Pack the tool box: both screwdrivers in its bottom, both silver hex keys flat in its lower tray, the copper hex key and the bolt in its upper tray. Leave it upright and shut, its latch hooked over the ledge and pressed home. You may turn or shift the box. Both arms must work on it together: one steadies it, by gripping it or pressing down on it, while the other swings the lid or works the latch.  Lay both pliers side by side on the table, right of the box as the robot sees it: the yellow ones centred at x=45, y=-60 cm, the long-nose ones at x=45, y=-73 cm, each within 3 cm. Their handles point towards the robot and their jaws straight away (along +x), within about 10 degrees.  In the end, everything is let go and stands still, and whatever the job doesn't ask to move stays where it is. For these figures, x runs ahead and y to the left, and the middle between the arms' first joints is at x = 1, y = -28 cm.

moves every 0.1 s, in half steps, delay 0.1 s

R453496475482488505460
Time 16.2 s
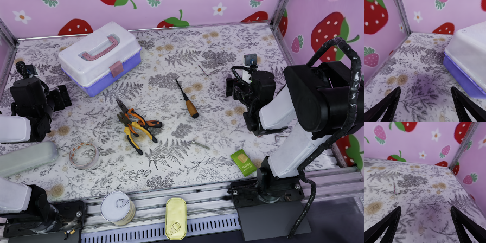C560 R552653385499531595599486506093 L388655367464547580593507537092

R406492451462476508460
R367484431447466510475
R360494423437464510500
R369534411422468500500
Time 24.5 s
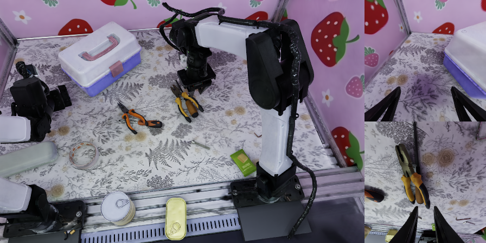C560 R508656364502600498592499539030 L388655367464547580593507537092

R440496458504464502500
R469496482504480502500
R493494500504492502500
R499494506
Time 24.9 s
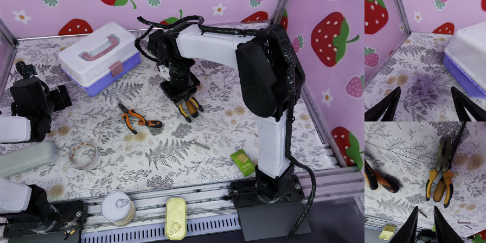C560 R498656357502600499583499556030 L388655367464547580593507537092

R499494506
R499494506
R500494504
R499494503
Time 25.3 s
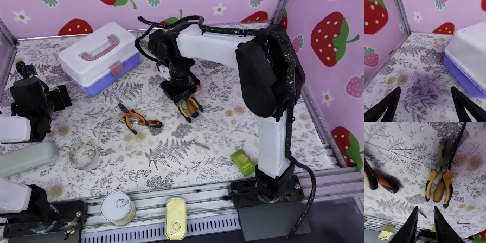C560 R498656357502600499583499556030 L388655367464547580593507537092

R498494501
R498494501
R500494500
R500496500
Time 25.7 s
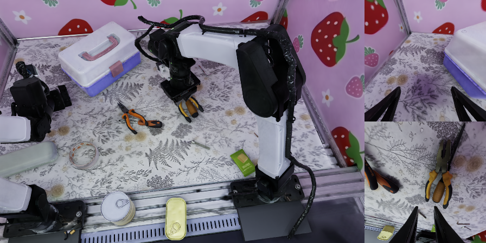C560 R498656358501600500583499557030 L388655367464547580593507537092

hold
hold
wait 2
R503524512498522501500
R506548527498544501500
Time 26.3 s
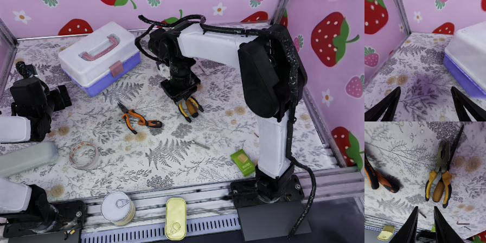C560 R498656358501600500583499556030 L388655367464547580593507537092

R506570525497540499500
R501588516496528498500
R496588505496514498500
R493578504497508499500
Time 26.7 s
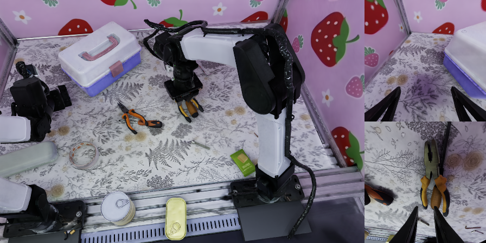C560 R501665360501600500591499542030 L388655367464547580593507537092

R490564506500506500500
R490558506
R492548503
R496536500
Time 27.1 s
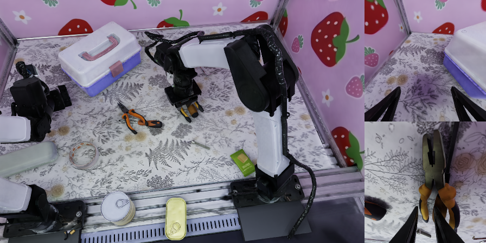C560 R500671361500600501591500541030 L388655367464547580593507537092

R497528499
R500526496495502496500
R501526494495502496500
R501526494495502496500
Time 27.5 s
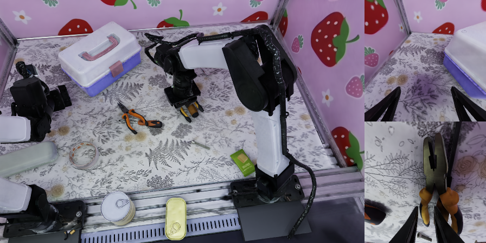C560 R499671362499600502591500541030 L388655367464547580593507537092

R501522494495502496500
R501512494
R501504497
hold
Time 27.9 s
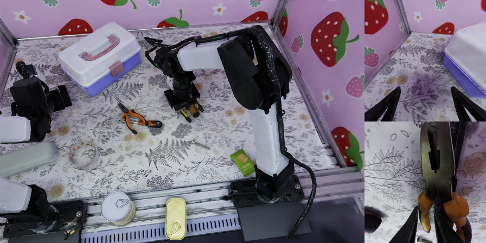C560 R499674361501600500592500540030 L388655367464547580593507537092

hold
R501500497500500500471
R501500497500500500471
R501500497500500500484
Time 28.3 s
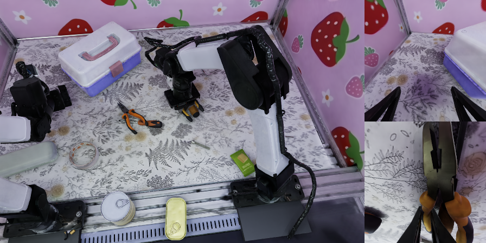C560 R499674361501600500592500540017 L388655367464547580593507537092

R501500497500500500484
R501500497500500500484
R501470497
R501442497
R510404505500502500490
R515370516502506503490
